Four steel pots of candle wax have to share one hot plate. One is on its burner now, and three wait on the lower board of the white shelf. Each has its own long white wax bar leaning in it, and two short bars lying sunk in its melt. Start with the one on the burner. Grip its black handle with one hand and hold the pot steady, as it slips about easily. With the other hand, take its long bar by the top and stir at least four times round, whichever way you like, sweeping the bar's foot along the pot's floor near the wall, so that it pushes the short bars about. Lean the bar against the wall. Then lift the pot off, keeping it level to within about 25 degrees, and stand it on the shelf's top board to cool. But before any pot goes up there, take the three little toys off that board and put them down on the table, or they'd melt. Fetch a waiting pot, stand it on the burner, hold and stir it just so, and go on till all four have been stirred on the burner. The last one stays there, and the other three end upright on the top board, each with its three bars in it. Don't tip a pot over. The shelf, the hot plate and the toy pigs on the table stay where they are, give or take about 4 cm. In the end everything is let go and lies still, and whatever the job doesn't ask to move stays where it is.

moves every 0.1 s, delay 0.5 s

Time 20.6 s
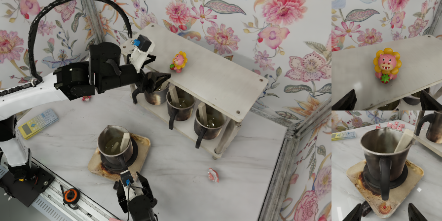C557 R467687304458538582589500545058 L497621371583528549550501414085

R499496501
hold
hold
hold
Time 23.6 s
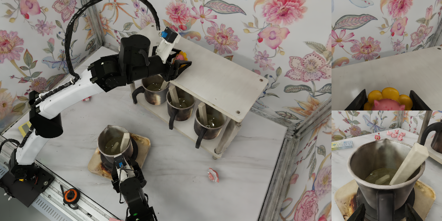C557 R459690321457530585589500545050 L515623382584523549550500413057

L492482494502500497490
L492480494503500496490
L493480494503500496490
L494480494503500496490
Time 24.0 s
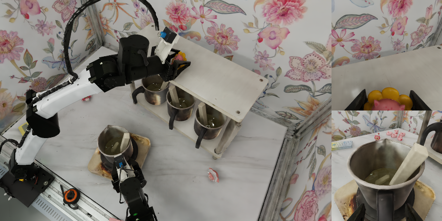C557 R459690321457530585590500545050 L514623382584523549550501413057

L495480495502500496490
L495480495502500496490
L495480495502500496490
L495480495502500496490
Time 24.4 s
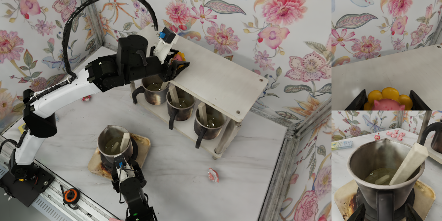C557 R459690321457531585590500545050 L513623382584524549550501413057

L495481496502499496490
L495481498502499496490
L496482498502500495490
L498486499501500496490
L499490499501500497490
L502496500
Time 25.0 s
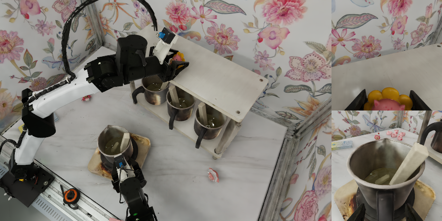C557 R459690321457531585590500545050 L513623382584524549550502413057

L503500501
L503501500
L503502500
L503504501
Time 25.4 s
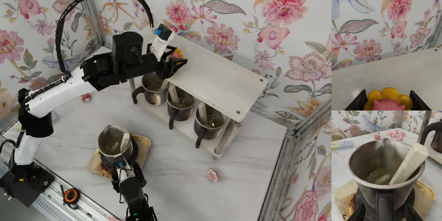C557 R459690321457531585590500545050 L511618381585521549550501413057

L502505501
L502506501
L502506501
L501506501
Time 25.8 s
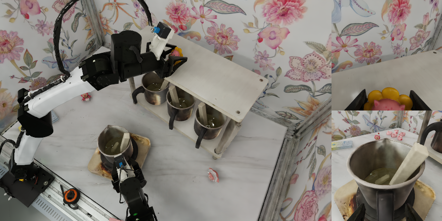C557 R459690321457531585590500545050 L511617381585519549550501413057

L502506501
R500500500500500500460 L493506498499499502490
R500500500500500500460 L485506495498498503490
R500500500500500500467 L470504490497497504490
R500500500500500500483 L458488486498497502490
R500500500500500500483 L450480483498496501490
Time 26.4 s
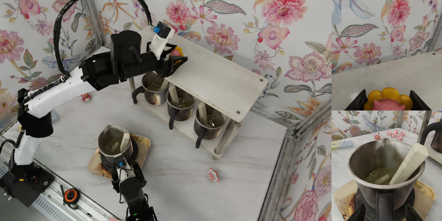C557 R459690321457531585590500545050 L512616381585519549550501413057

R500500500500500500483 L449482483497496501490
L451490484496496503490
L452499485495496505490
L466505490495496505490
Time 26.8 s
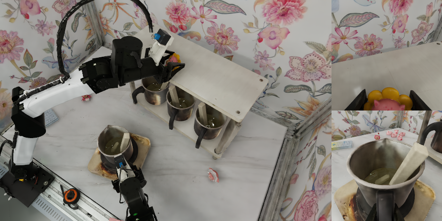C557 R459690321458531585590500545018 L506622379583526550551503414057

L465509490495496506490
L462511490495496507490
L454515488494496508490
L462508490496496506490
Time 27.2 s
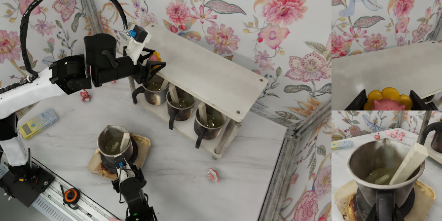C557 R459690321458531585590500545018 L491615373581526552554502416057

L463513495496496504490
L465524500496495504490
L462537504496495506490
L474525504497496503490
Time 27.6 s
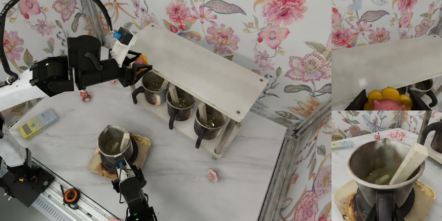C557 R459690321458531585590500545018 L481617370578532554556502417057

L478521511498496500490
L481521515499495497490
L478532517499495498490
L484523512499497498490
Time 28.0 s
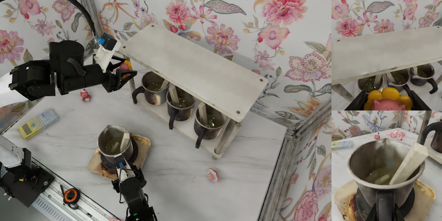C557 R459690321458531585590500545018 L470623368575538554558502419057

L486520512499498497490
L486519512500498496490
L481528514500498496490
L486522510500499497490
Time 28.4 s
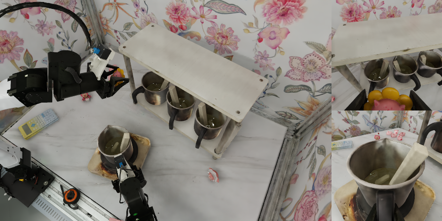C557 R459690321458531585590500545018 L463633371571540558562503422057

L487521511500499497490
L488520511500499497490
L482528514
L486521510
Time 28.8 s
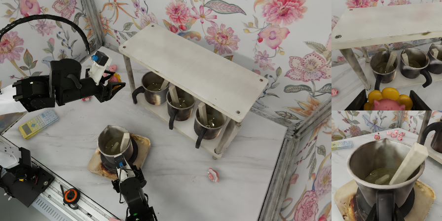C557 R459690321458531585590500544018 L458643376568541561565503424057

L487522510501500498490
L488521510501500497490
L483529513501499497490
L487522510
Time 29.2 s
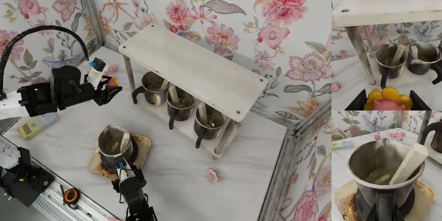C557 R459690321458531585590500544018 L453652380566541562568502427057

L488521510501500498490
L489521510501500497490
L484530514501499498490
L487525510
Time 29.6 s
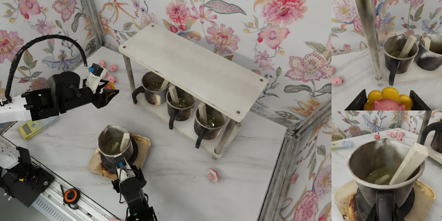C557 R459690321458531585590500544018 L448662383565542564570501428057

L489526510500500499490
L490528512501500499490
L485538514500499499490
L488532510
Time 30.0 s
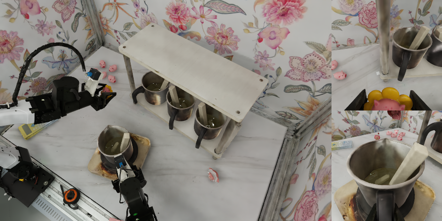C557 R459690321458531585590500544018 L443671387563542566572501431057

L489529510500500499490
L490526511501500498490
L485534514
L488530510
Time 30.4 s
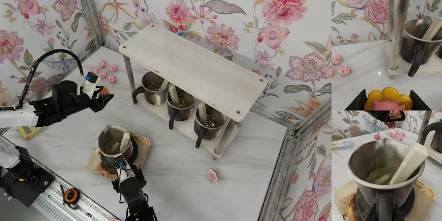C557 R459690321458531585590500544018 L438680391561541568574501433057

L488528509500500499490
L490525510
L487529511501500499490
L488528509
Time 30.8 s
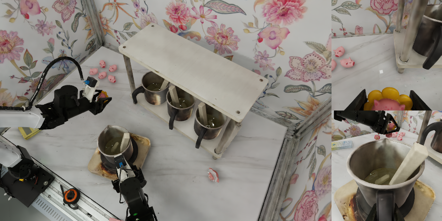C557 R459690321458531585590500544018 L433690395559542569576501435057

L493521505
L497516503502502498490
L497517501
L497517500
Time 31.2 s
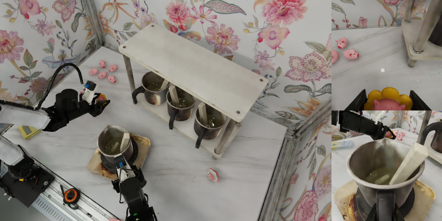C557 R459690321458531585590500544018 L428700398556543570578501437057

L497514500
L497509500
L497510498
L497512497
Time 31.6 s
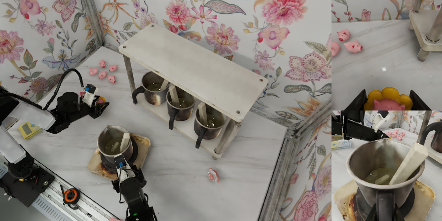C557 R459690321458531585590500544018 L427707400556543571578501437057

L497516496
L497518496
L497515496
L497511497
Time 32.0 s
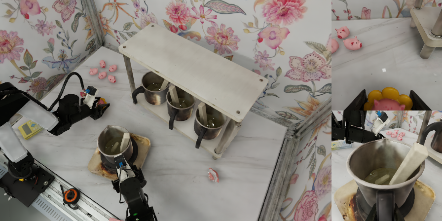C557 R459690321458531585590500544018 L426708401557541571578501437057

L497510496
L496510495497501501490
L496510496497501501490
L496511495497501502490
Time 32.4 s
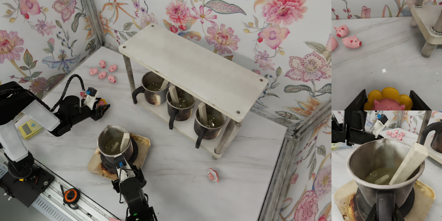C557 R459690321458531585590500544018 L426711401557540572578501437057

L497510496497501502490
L497510496497500502490
L497510496497500502490
L497510497497500502490
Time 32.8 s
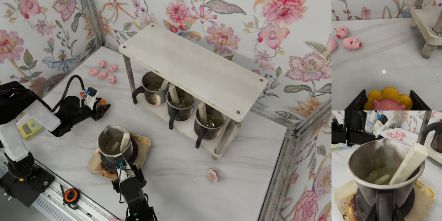C557 R459690321458531585590500544018 L427711401557539572578501437057

L497510497496500502490
L497510497496500502490
L497509497496500503490
L497509497497500503490
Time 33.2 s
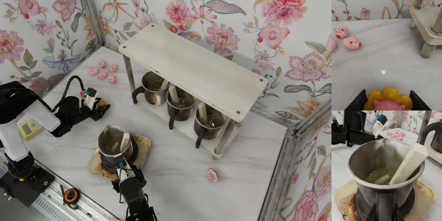C557 R459690321458531585590500544018 L426711401558539572577501437057

L497509497497500503490
L497509497497500503490
L497509497497500503490
L498508497497500502490
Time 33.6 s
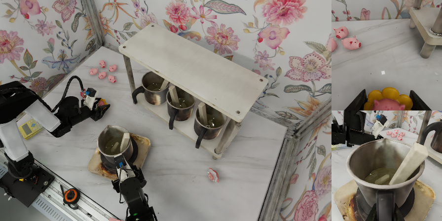C557 R459690321458531585590500544018 L426711401559538571577500436057

L498507497497500502490
L498507498497500502490
L498507498497500502490
L498507498497500502490
L498507498497500502490
L498507497498499502490
L498507497
L498507498
L498507497
L499507497
L499504498498500502508
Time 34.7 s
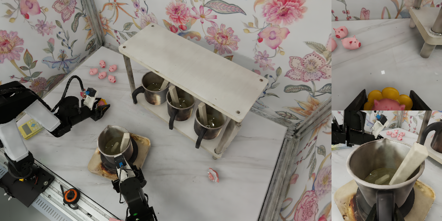C557 R459690321458531585590500544018 L426711401559539571577500436057

L500501499
L500501499498500501532
L499501500499500501531
L502491504503500498518
L509474512509499493500
L509474512509499492500
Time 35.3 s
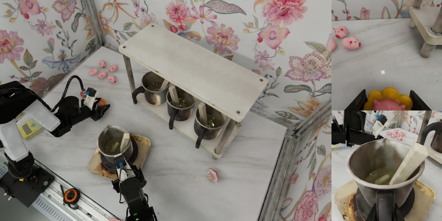C557 R459690321458531585590500544018 L426711401558540571577500436058

L509474512509499492500
L507465510509499492500
L505457507509499493500
L501437500509500493500
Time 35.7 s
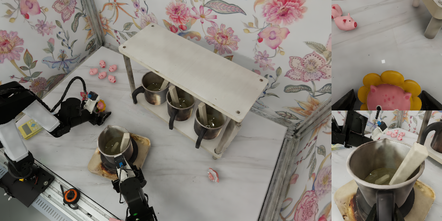C557 R459690321458531585590500544018 L424718398555551566577500436087

L498419494510500492500
L501414480507505495500
L504424468503508500500
L513444457498514507491
L521454451496519511491
L521464453495519512489
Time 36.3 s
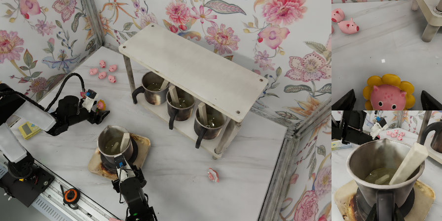C557 R459690321458531585590500544018 L423707397556549567577500436087

L519469456496518510494
L517470463497516508500
L518466465499515506494
L520460466500516504494
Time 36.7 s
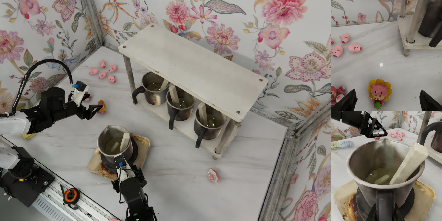C557 R459690321458531585590500544018 L424687385560552561570502429079

L521457468501515501500
L521456469501515501493
L522457467500515501494
L523459469500515501500
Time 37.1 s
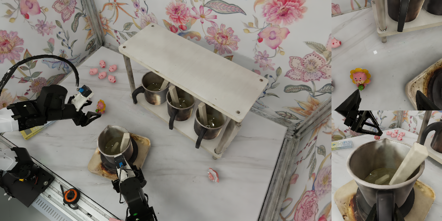C557 R459690321458531585590500544018 L428684371559568544557504418071

L524461468499515501494
L523462467499515501494
L524462467499515500500
L529465466498515502494
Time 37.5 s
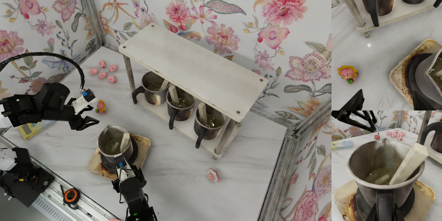C557 R459690321458531585590500544018 L432676360558576531543504410063

L532469467497515504494
L531475474497512502500
L530487484498508502500
L529494492499505502500
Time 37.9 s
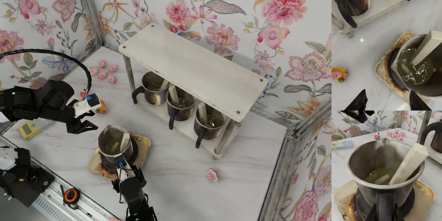C557 R459690321458531585590500544018 L436669348553583518529502404057

L533496496499504501500
L534495498500504499500
L531492499501503496500
L529489499502503494500
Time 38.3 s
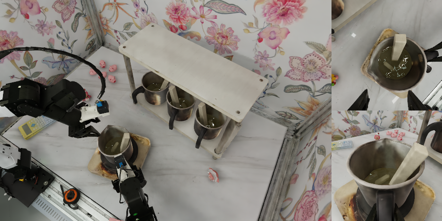C557 R459690321458531585590500544018 L442666340544590507516499401052

L528488500502502493500
L528488501502502492500
L527490503502501492500
L527491503502501492500
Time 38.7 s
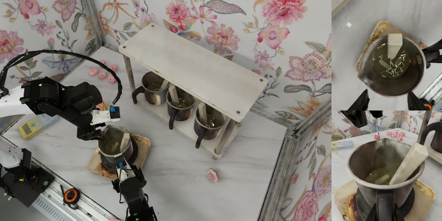C557 R459690321458531585590500544018 L446671339532595503515498401052

L527490503503501492500
L526487502503501490500
L525485502503501489500
L523484502503501489500
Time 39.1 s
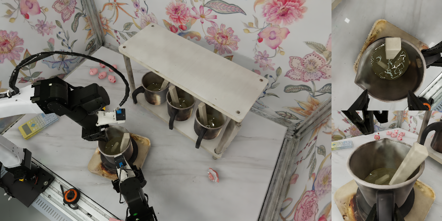C557 R459690321458531585590500544018 L448672339528596501514497401052

L523484502503501488500
L523485502503501489500
L523485502503501489500
L523486502503501489500
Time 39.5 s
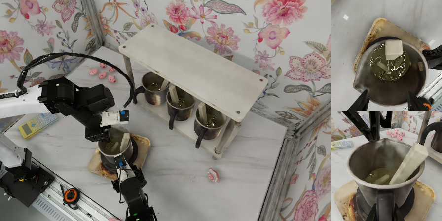C557 R459690321458531585590500544018 L449673339525597501514497401052

L520489503503501490500
L514494503502500493500
L509496502501500495500
L505498501
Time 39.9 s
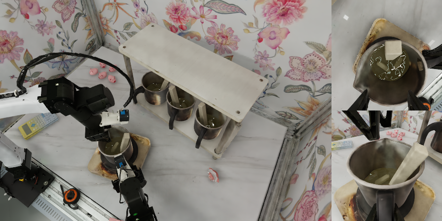C557 R459690321458531585590500544018 L450672339527596501513497401052

L502499501
hold
hold
L498501500
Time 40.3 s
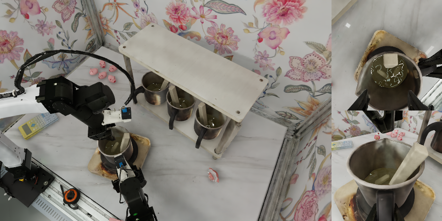C557 R459690321458531585590500544018 L455670339534594503512498401052

L498501500
L498501500
L498501500
L498501499
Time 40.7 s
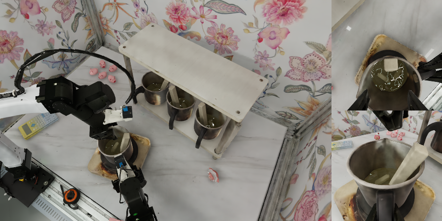C557 R459690321458531585590500544018 L456669339535593503513498401052

L498501499
L498501499
L500502499500499503500
L503504499500497504500
L510507498501493509500
L518510497501490512500
L518515499502491511491
L509520502502492509491
L501519504501493507495
L502515504501495505500
L503515503501496504500
L503513503501497504500
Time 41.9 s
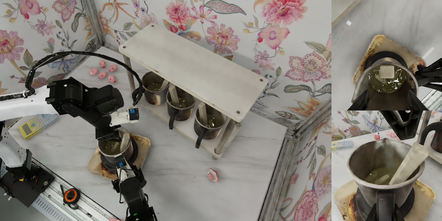C557 R459690321458531585590500544018 L462672338528596504518499402048

L503512503502498503500
L503513502
L504515502
L504517502
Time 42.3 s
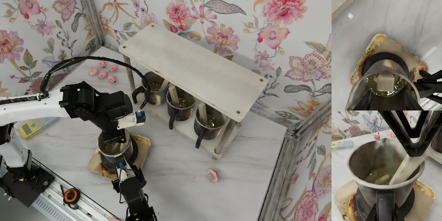C557 R459690321458531585590500544018 L462676338523597506522500403044

L504514502
L503511502
L502509502
L502508502
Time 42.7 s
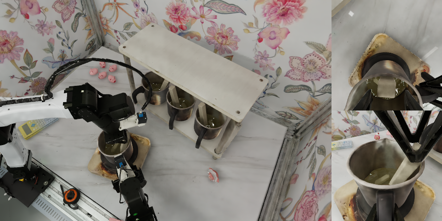C557 R459690321458531585590500544018 L463678338522597507523501403044

L501508502
L501507502
L501507501
L500505500
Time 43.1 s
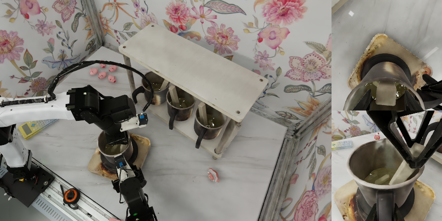C557 R459690321458531585590500544018 L463679339522597507524501403044

L500502500
hold
hold
L500501500500500500460
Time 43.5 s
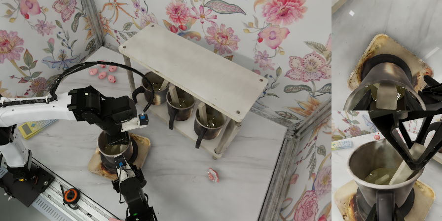C557 R459690321458531585590500544018 L463681339521597507524502403044

L500501500500500500460
L500500500499500500477
L500500500499500500478
L500500500499500500478
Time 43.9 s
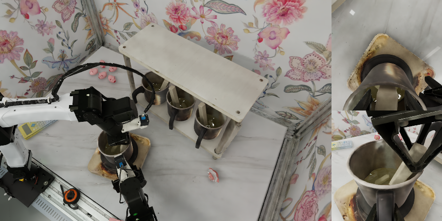C557 R459690321458531585590500544018 L463681339521597508524503403044

L497500501499500495490
L494499501499500490490
L491498502499500483490
L489497503498500479490
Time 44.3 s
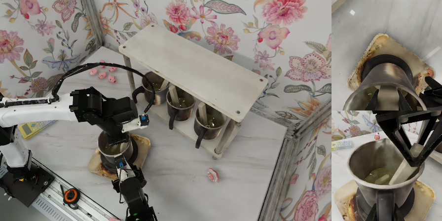C557 R459690321458531585590500544018 L464681339521597508524503403023

L491497505498499479490
L494497505498500481490
L494498514498501487490
L491498524499501492490
L481498524500501496490
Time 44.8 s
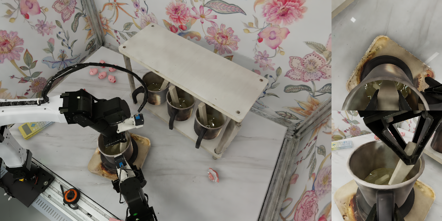C557 R459690321458531585590500544018 L460681339534593509525500403023

L468498517501500499490
L461498498501502500490
L459498483501503501490
L469498470501510501490
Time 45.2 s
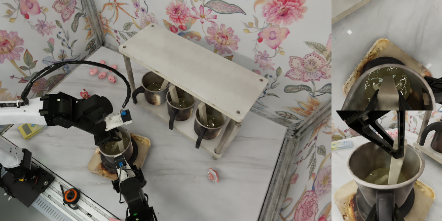C557 R459690321458531585590500544018 L457680342548587507526493404023

L478497463501516501490
L498497463501521501490
L509499465500523501490
R502500501 L519499472499525501490
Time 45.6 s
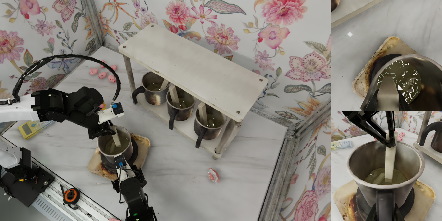C557 R459690321458531585590500544018 L448680345550586508528493404023

R502500501 L528498478498526500490
R502500501 L532498491497527499490
R502500501 L532498501497528499490
R502500501 L522498514498528499490
